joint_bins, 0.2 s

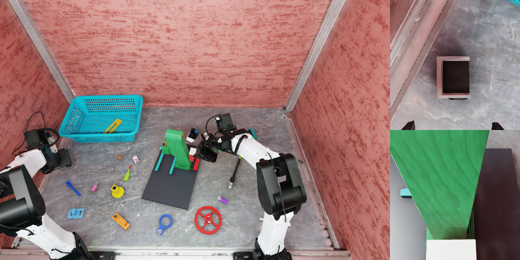R joints 17 106 75 -30 -38 -49, 380 -80 115, 18 69 -70, 97 -24 1, 29. L joints 28 97 61 -23 1 0, 360 490 71, 44 22 -87, 45 -89 0, 56. Camera -123 -66 882, 63 -1 -78, 0 -100 1

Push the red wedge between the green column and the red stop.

128 128 128 128 128 128 0 128 128 128 128 128 128 147
